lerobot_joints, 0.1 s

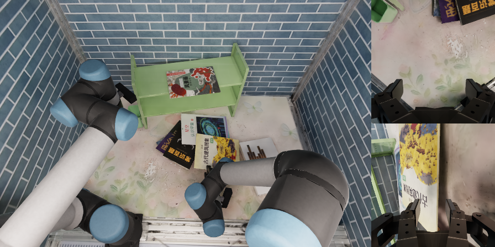R joints -129 -78 139 -22 -227 -51, 249 -50 49, 89 1 -46, -46 17 -87, 36. L joints -204 -116 116 -89 -90 18, 328 302 304, -3 0 -100, -68 -74 2, 85. Camera -113 29 1000, 55 3 -83, 2 -100 -2
{"right_j1.pos": -129.1, "right_j2.pos": -78.0, "right_j3.pos": 139.4, "right_j4.pos": -22.3, "right_j5.pos": -227.2, "right_j6.pos": -50.9, "right_grip.pos": 42, "left_j1.pos": -204.4, "left_j2.pos": -116.1, "left_j3.pos": 115.9, "left_j4.pos": -88.6, "left_j5.pos": -90.4, "left_j6.pos": 18.5, "left_grip.pos": 100}

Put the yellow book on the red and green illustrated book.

{"right_j1.pos": -133.9, "right_j2.pos": -78.0, "right_j3.pos": 140.7, "right_j4.pos": -26.5, "right_j5.pos": -231.4, "right_j6.pos": -54.0, "right_grip.pos": 51, "left_j1.pos": -204.4, "left_j2.pos": -116.1, "left_j3.pos": 115.9, "left_j4.pos": -88.6, "left_j5.pos": -90.4, "left_j6.pos": 18.5, "left_grip.pos": 100}
